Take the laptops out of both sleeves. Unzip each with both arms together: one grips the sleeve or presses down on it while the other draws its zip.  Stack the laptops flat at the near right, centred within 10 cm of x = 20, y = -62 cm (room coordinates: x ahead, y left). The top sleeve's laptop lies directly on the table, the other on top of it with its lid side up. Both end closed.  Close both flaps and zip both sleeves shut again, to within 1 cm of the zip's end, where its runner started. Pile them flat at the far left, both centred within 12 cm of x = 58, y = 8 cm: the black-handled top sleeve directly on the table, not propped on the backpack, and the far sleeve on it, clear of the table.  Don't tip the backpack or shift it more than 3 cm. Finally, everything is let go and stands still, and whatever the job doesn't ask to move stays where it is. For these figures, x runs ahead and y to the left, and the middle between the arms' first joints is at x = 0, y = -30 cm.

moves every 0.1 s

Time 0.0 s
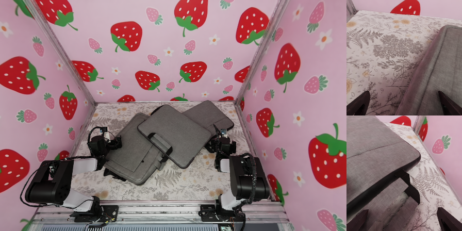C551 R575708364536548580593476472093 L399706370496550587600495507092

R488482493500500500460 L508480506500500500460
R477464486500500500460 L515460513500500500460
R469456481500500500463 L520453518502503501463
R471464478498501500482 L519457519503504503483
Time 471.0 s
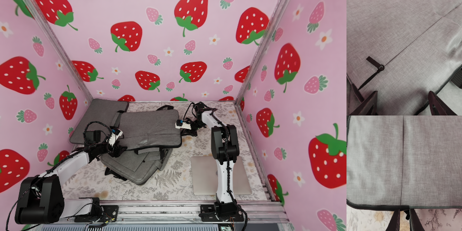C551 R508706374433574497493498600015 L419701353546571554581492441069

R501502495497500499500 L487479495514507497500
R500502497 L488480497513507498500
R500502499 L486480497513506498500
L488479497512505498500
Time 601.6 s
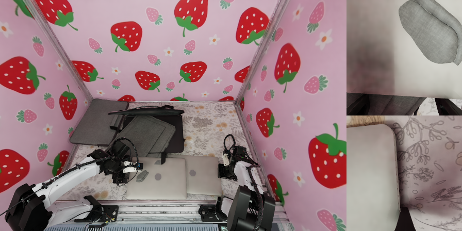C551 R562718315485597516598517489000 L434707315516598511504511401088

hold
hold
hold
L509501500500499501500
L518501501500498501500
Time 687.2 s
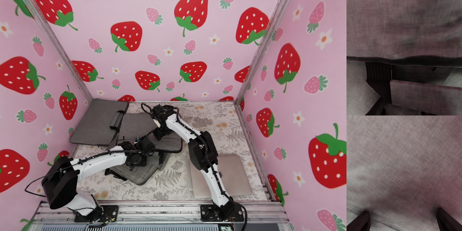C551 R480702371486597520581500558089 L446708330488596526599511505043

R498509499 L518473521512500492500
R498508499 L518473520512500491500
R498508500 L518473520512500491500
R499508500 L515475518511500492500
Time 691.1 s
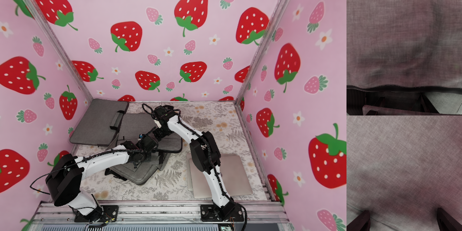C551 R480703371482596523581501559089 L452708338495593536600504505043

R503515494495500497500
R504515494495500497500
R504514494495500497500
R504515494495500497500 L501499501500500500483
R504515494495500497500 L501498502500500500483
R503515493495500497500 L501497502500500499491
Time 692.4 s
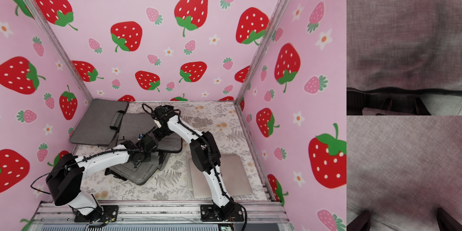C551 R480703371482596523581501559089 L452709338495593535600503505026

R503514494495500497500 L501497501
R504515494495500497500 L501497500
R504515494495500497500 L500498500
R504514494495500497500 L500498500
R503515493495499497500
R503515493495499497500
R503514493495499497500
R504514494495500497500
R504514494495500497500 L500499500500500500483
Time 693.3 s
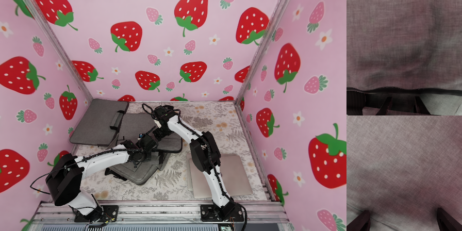C551 R480703371482596523581501559089 L452708338495593536600503505022

R503515494495499497500 L500499500500500500483
R503514493495499497500 L500500500500500500491
R503514493495499497500
R503514493495500497500
R504515494495500497500
R504515494495500497500 L502500500500500500506
R504515494495500497500
R503514493495499497500
R503515493495499497500
R503515493495500497500
R504515493495500497500
R504515494495500497500
R504515494495500497500
R504515494495500497500
R503515493495500497500
R503515493495500496500
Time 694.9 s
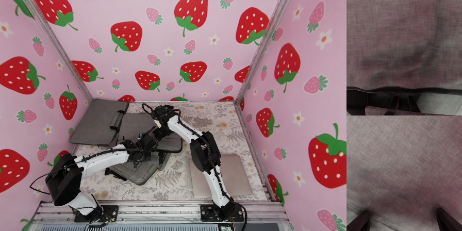C551 R480702371482596523581501559089 L452708338495593535600503505012

R504515494495500496500
R504515494495500496500
R504514494495500496500
R504514493495500496500 L500501500
R504514493495500496500 L490500500
R504514493495500496500 L480500499
R504514493495500496500 L472500498
R504514493495500496500 L463500497
R505514493495500496500 L467500495
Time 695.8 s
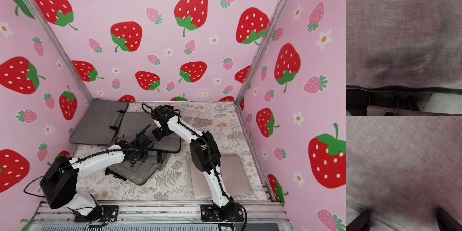C551 R479702371481595524581501559089 L448707340499593537600499504012

R506514494495500496500 L467500492499499504500
R507514494495501496500 L467501490498499504500
R507514493495501496500 L464501489498499504500
R507514493495501496500 L469501489498498504500
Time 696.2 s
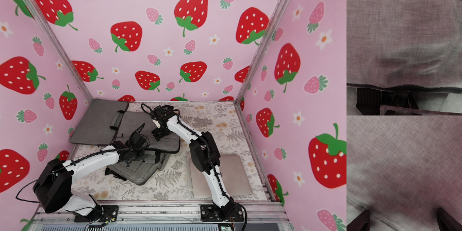C551 R478702371480595524580502560089 L443707340500593537600499503011

R508514493495501495500 L471502489498498505500
R508513493495501495500 L473502490498498505500
R508513493495501496500 L475506490498499505500
R508513493495501496500 L476507490497500505500
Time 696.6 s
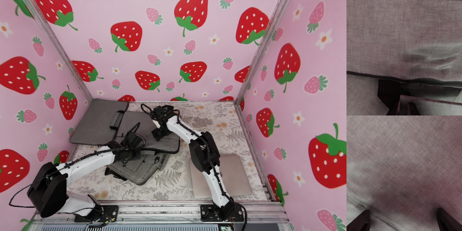C551 R478702371481595524580501560089 L438706340499593538600499506009

R500500500500500500500 L500500500500500500500
L500500500
hold
R502501500 L497504497
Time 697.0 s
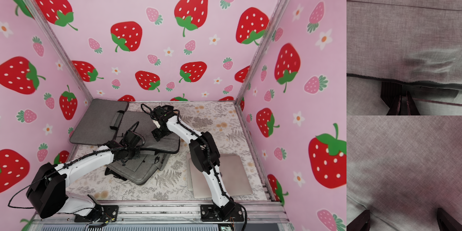C551 R478702371481595524580501560089 L438704341500592539600498506009

R503501499 L497505495
R503501499 L497505495
R503501499 L497505495
R503501499 L497505495
R503501499 L498505495
R503501499 L498505495
R503501500 L497505495
R503501499 L497505495
R503501499 L498503497
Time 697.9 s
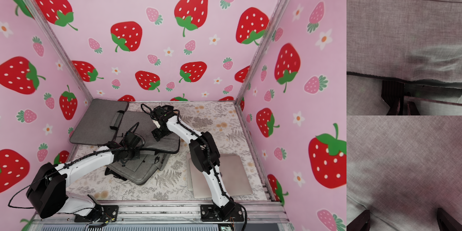C551 R478702371481595524580501560089 L438706340499593538600499506009

R503501499
R503501499
R503502499
R505509496 L502497498501507502531
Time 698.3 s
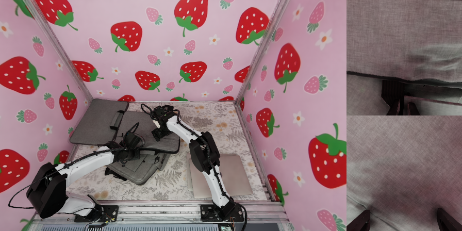C551 R478702371481595524580501560089 L438706340499593538600499506015

R508516492 L504494497501514504531
R508515493 L511494498501513504517
R507512494 L516493500502509502500
R507512494497500497500 L517494501502505501500
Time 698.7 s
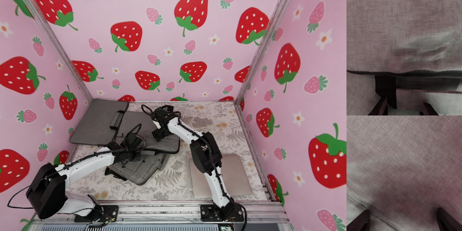C551 R478703371479594527580501560089 L440705338501593538600501496039

R507512493496500497500 L511497504
R507512493496500497500 L505501506
R507512493496500497500 L502505506
R506512493496500497500 L502506507
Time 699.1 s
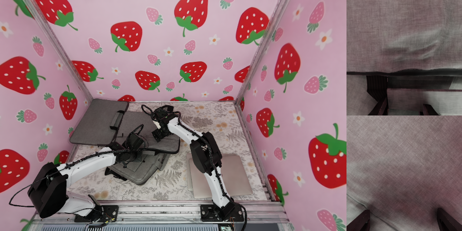C551 R478703371479594527580501560089 L442706338501593538600501494039

R506512493496500497500 L502506508
R506512493497500497500 L501508507
R506512493497500497500 L500511506
R507512493496500497500 L499510505
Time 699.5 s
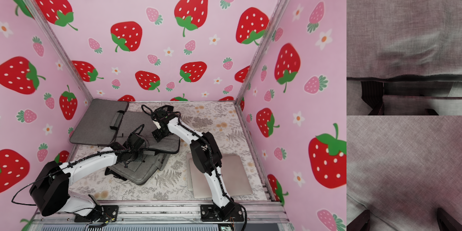C551 R478703371479594527580501560089 L443707339502592538600501494039

R507512493496501497500 L499508505
R507512493496501497500 L500504504
R507512493496500497500 L499503504
R507512494496501497500 L499504503
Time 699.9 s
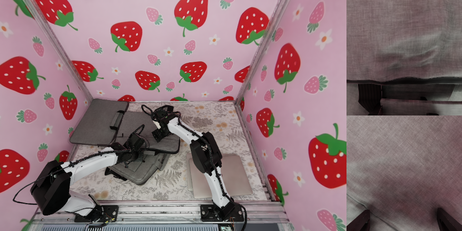C551 R478703371479594527580501560089 L443708340502592539600501494039

R507512493496500497500 L499504503
R506511493496500497500 L499503502
R506511493496500497500 L498502502
R506511493496500497500 L498500501
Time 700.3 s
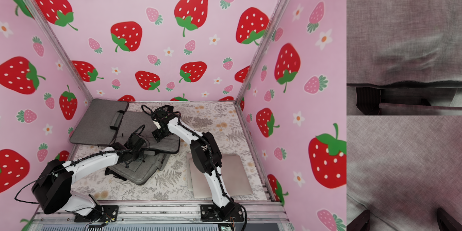C551 R478703371479594527580501560089 L443709340501592539600501494039

R507511493496500497500
R507511494496500497500
R507511493496500497500
R506512493496500497500
R506511493496500497500
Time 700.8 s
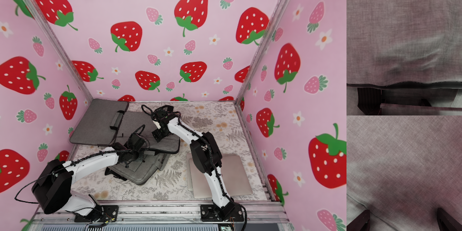C551 R478703371479594527580501560089 L443709340501592539600502494039

R506511493496500497500 L500499502500500499487
R506511493496500497500 L501497504500501498487
R506511493496500497500 L501497504500500498492
R506511493496500497500 L501497503
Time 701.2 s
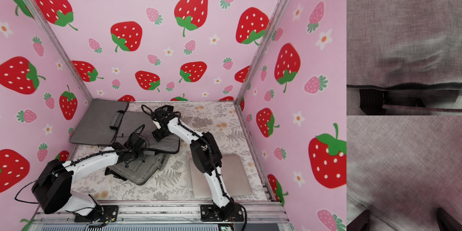C551 R478703371479594527580501560089 L442709341500592539600502494026

R507511494496500497500 L503497503
R507511494496501497500 L503497503
R506511493496500497500 L503497502
R506511493496500497500 L503497502
R506511493496500497500 L503497502
R507511493496500497500 L503497502
R506511493496500497500 L503497502
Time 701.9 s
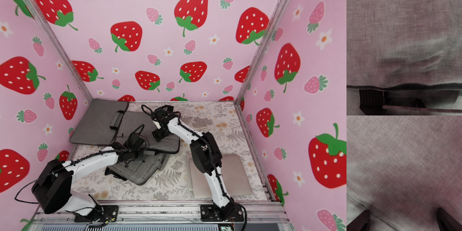C551 R478703371479594527580501560089 L442709341501592539600501494026

R506511493496500497500 L503497502
R506511493496500497500 L502497502
R507511494496500497500 L501498502
R507511494496501497500
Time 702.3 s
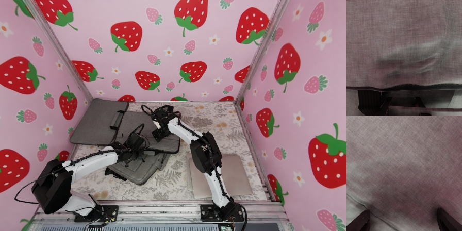C551 R478703371479594527580501560089 L443708341502592539600500494026

R506511493496500497500
R506511493496500497500
R506511493496500497500
R506511493496500497500 L500500500501500500483
R506511493496500497500 L500500500501500500483
R507511493496500497500 L500500500500500500491
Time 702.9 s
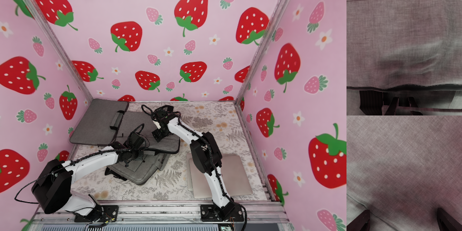C551 R478703371479594527580501560089 L443708341502592539600501494012

R507511494496501497500
R506511493496500497500
R506511493496500497500
R506512493496500497500
R507511494496501497500
R507511493496500497500
R506511493496500497500
R506511493496500497500
R506511493496500497500
R507511494496501497500
R506511493496500497500
R506511493496500497500
R506511493496500497500
R507511494496501497500
R507511494496501497500
R506511493496500497500
R507512493496500497500 L493503498
R508513493496500497500 L488505496499500501500
R508514493496500497500 L484507495
R507513493496500497500 L481507495
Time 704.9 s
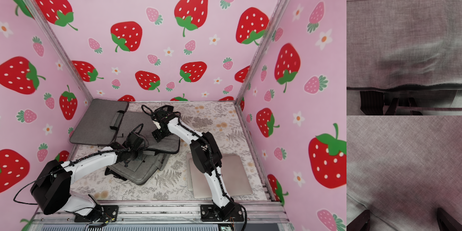C551 R478704371479594527580501560089 L442708342504592540600499493012

R507513493496500497500 L479506495498500503500
R507512492496500497500 L478506495498499503500
R507512492496500497500 L477506494498498504500
R507513492496500497500 L476506494498497504500
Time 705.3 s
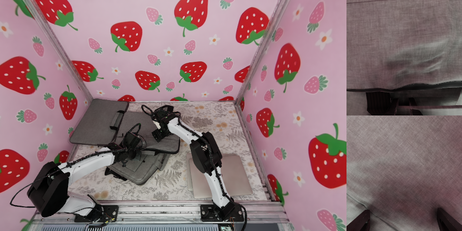C551 R478704371479594527580501560089 L441708342506592540599498489012

R508512492496500497500 L474506495498496504500
R508513492496500497500 L475506494497495504500
R508512492496500497500 L477506494498495505500
R508512492496500497500 L479506494498494505500
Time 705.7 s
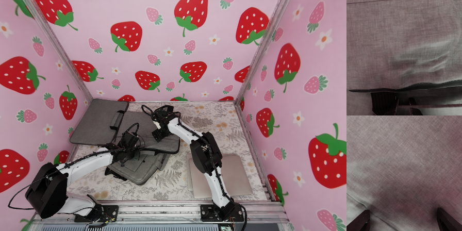C551 R478704371478594527580501560089 L440708342508592539599497488012

R508512492496500497500 L479506494498494505500
R508512492496500497500 L479506494498494506500
R507512492496500497500 L480506494498494506500
R508512492496500497500 L481505494498495505506
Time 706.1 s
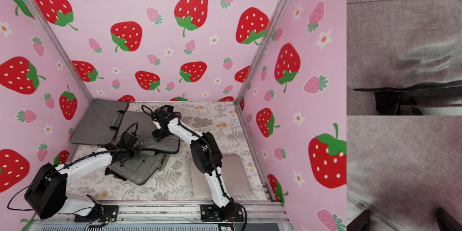C551 R478704371478594527580501560089 L438708342507591540599497489012

R508512492496500497500 L483505494497496505500
R508512492496500497500 L486505494497496505500
R508512492496500497500 L491504495498498504500
R508512492495500497500 L495504495498499504500
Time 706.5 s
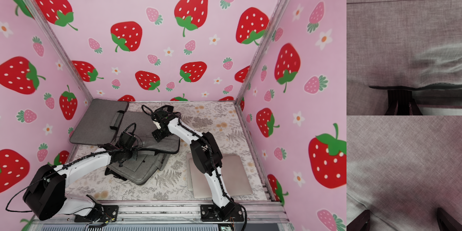C551 R478704371478594527580501560089 L435708342504591541600499493012

R508512492495500496500 L497504495497500502500
R508512492496500496500 L499504495497501501500
R508512492495500497500 L501504495497501501500
R508512492495500497500 L501504495497501500500
R508512492495500496500 L501504495497501500500
R508512492495500496500 L501504495497501500500
R508512492495500497500 L501504495
R508512492496500497500 L501504495
R507512492495500496500 L501504495
R508512492495500496500 L501504495
R508512492495500497500 L501503495
R508512492495500497500 L501503496
R508512492496500496500 L501503496
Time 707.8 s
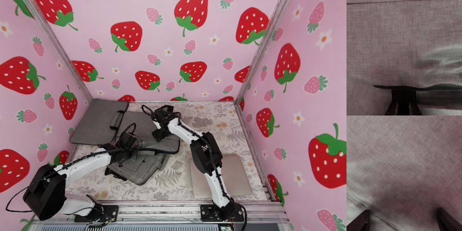C551 R478704371478594527580501560089 L434708342502591541600501494012

R508512492495500496500 L501503496
R508512492495500497500 L501503496
R508512492495500497500 L501503496
R508513492495500496500 L494501498
R508513493495500496500 L488500500499501501500
R508513493495500497500 L482499500
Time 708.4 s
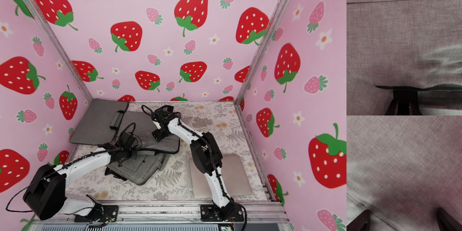C551 R478704371478594527580501560089 L433709342502592539600500494012

R508513493495501497500 L479499500
R508513493495501497500 L479499500
R508513493495501497500 L482499501
R508513493495500497500 L485498501502502501500
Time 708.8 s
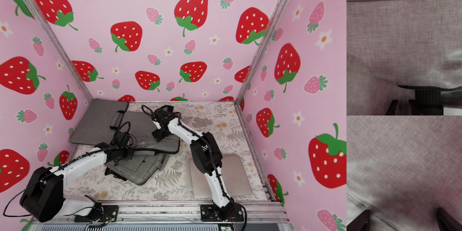C551 R478704371478594527580501560089 L428709342502592538600500495011

R508513493495501497500 L490498501502502501500
R507513493495501497500 L491498501502502501500
R508513493495501496500 L491498502502503501500
R508513493495501497500 L489498502502502501500
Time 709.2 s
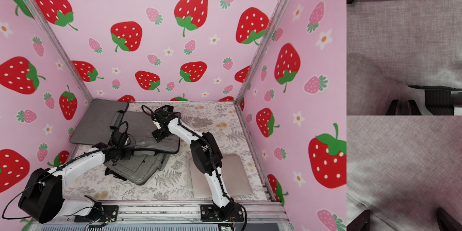C551 R478704371478594527580501560089 L426709342502593538600500495011

R508513493495501497500 L488498502502502501500
R508513493495501497500 L491498502503502501500
R507513493495500497500 L494497502503502501500
R508513493495500497500 L497497502503502501500
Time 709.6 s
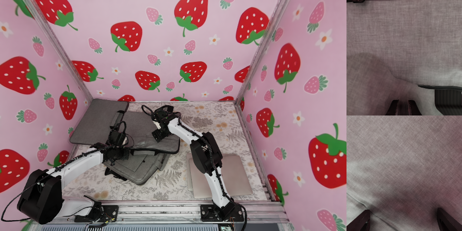C551 R478704371478594527580501560089 L423709342502593537600500495011

R508513493495501497500 L498497502503502501500
R508513493495501497500 L498497502503502501500
R508513493495501497500 L498497502503502501500
R508513493495501497500 L498497502503502501500
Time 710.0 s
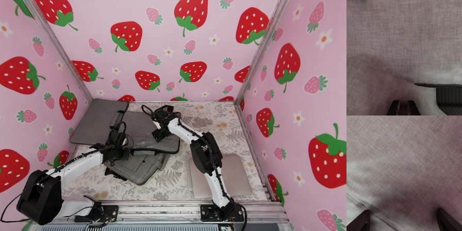C551 R478704371478594527580501560089 L423709342501593537600501494009

R508513493495501497500 L499496504503501500500
R508513493495501496500 L500496506503500500514
R508513493495501496500 L501496506503500499500
R508513493495500497500 L502496507503500499495
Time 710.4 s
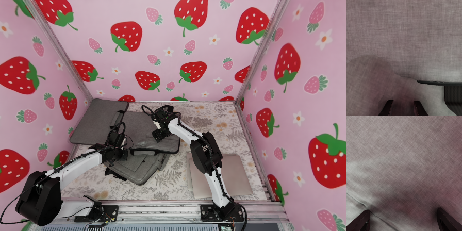C551 R478704371478594527580501560089 L421709341499593537600503494021

R508513493495501497500 L506496507503501498487
R507513493495501497500 L505496506503501498493
R508513493495501497500 L503496507503500499500
R508513493495500497500 L503496506503500499500
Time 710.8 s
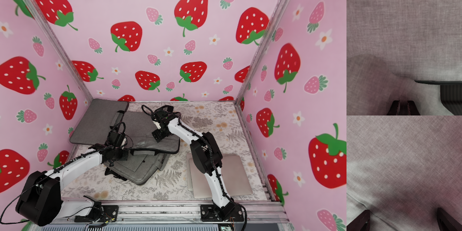C551 R478704371478594527580501560089 L422709341501593537600502493008

R503499495497500498500 L504491504503500499540
R499485498499499499500 L505487502503501500540
R498481499 L506486501502501499540
R484482498500497499500 L515484503502501498524
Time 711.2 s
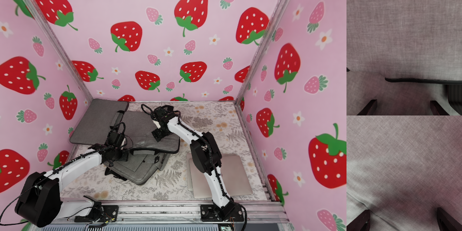C551 R478702371480595525580501560089 L421708340498593536600505494062

R472480496501496500500 L523482505503501497515
R466478495503495501500 L525481509504500496500
R465484495504495502500 L520481514506498495500
R472489498505496503500 L514483516506497495500
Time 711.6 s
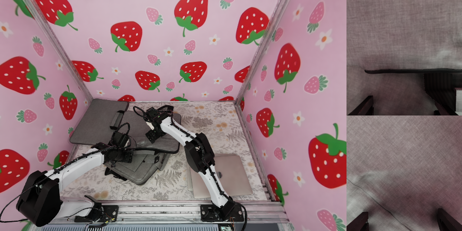C551 R469702368480595522575501566089 L425707338499594533599505490071

R478492502505497503500 L511485516506497496500
R485496504505499503500 L510486517507497496500
R488500504504499503500 L510487518507498496500
R490500504504500503500 L509486518508498496500
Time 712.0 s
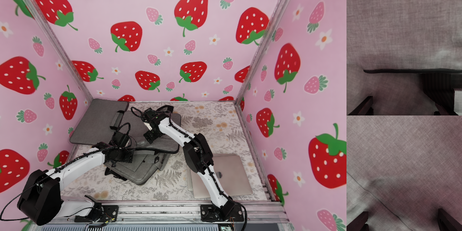C551 R467702368478595523574501567089 L426708338499595532599505490071

R493503502504500502500 L509488518508498496500
R494505501503500502500 L509489519508498496500
R495506500503500502500 L509491520508498496500
R495505500503500502500 L510493520508498496500
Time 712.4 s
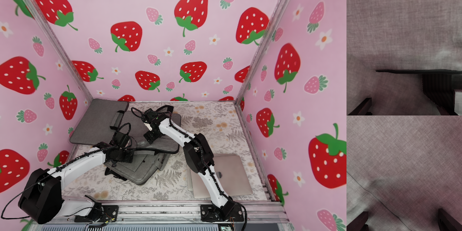C551 R466703368477594524574501567089 L426708338498595532599505490071

R495505500 L509494521509498495500
R495505500 L509495520509498496500
R496505500 L508495518508498496500
R496504499 L508495516507498496500
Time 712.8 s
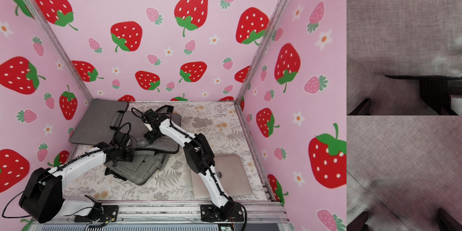C551 R466703368477594525574500567089 L427709339499594534599504491071

R496504499 L507495515506498497500
R496505499 L506495514506498497500
R496505499 L506495514506498497500
R496505499 L506494514506498497500
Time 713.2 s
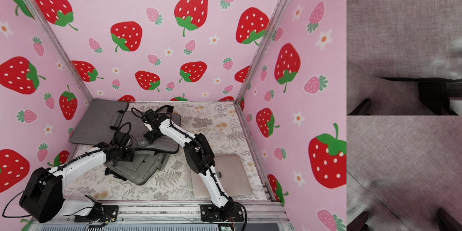C551 R466703368476594525574500567089 L427709340500594535600503491071

R496504499 L505495513505498497500
R496505499 L504495509504498498500
R496505499 L503495507503499498500
R496505499 L502495505
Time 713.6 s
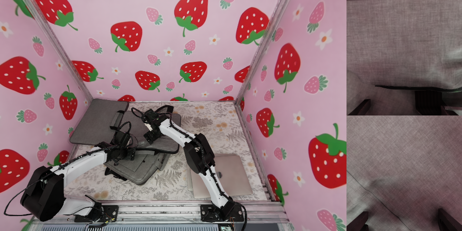C551 R466703368476594526574500567089 L428709342501593537600502492071

R496505499 L501495503
R496505499 L501495502
R496505499 L501496501
R496505499 L501496501
R496505499 L500496501
R496505499 L500496501
R496505499 L500497501
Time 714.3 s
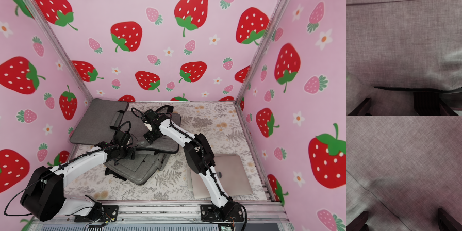C551 R466703368476594526574500567089 L428708343501592538600502492071

R496505499 L501497500
R496505499 L501498500
R496505499
R496505499
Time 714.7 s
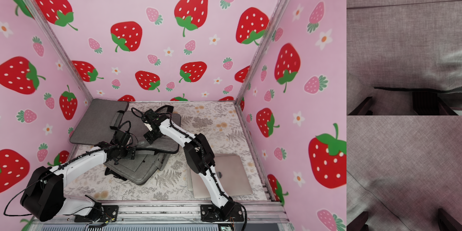C551 R466703368476594526574500567089 L428707343502592539600501492071

R497505499
R497505499
R497505499
R497505499
R499507497
R501509496
R503511495
R505513494 L500501500
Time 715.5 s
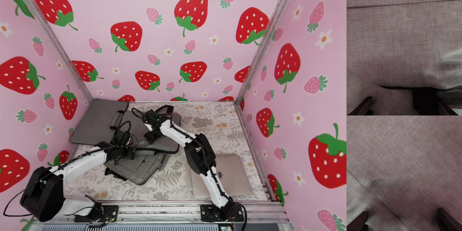C551 R466703368475593527574500567089 L428707343502592538600501492071

R507515493
R509516492498500497500 L500501501
R508516493497500497500
R508515494497500496500
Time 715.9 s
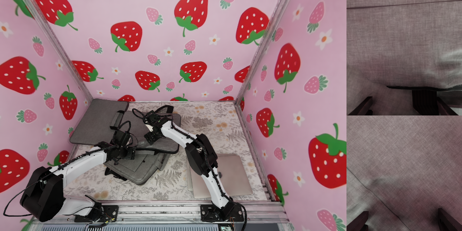C551 R466703368473592530574500567089 L428707343502592538600501492071

R508515493496500496500
R508515493496500496500
R508516492496500496500
R509516493496500496500
R509516492496500495500
R509515492496500495500
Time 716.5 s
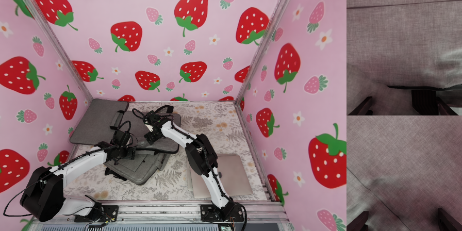C551 R466703368473591530574500567089 L428707343502592538600501492071

R509516492496500495500
R508515492496500495500
R508515493496500496500
R508515493496500496500
R508515493496500496500
R509515492496500495500 L500501500500500501460
R509515492496500495500 L500501500500500501460
R509515492496500495500 L500501500500500500460
